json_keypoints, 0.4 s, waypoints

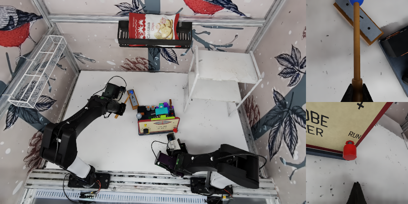R 206 -148 54, 87 -17 -47, 7 -89 44, 0. L 366 183 111, 41 -14 -90, -33 -94 0, 13. Camera -108 -19 932, 54 2 -84, 4 -100 0
{"right": {"points": [101.8, -127.9, 110.0, 205.5, -138.8, 49.7, 206.8, -156.7, 58.6]}, "left": {"points": [316.5, 199.9, 219.0, 360.3, 167.2, 110.9, 371.5, 198.8, 111.0]}}

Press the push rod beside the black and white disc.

{"right": {"points": [111.6, -113.8, 103.3, 224.4, -125.5, 62.7, 222.8, -144.4, 68.9]}, "left": {"points": [316.7, 199.8, 219.0, 362.8, 173.5, 110.9, 369.4, 192.4, 111.0]}}
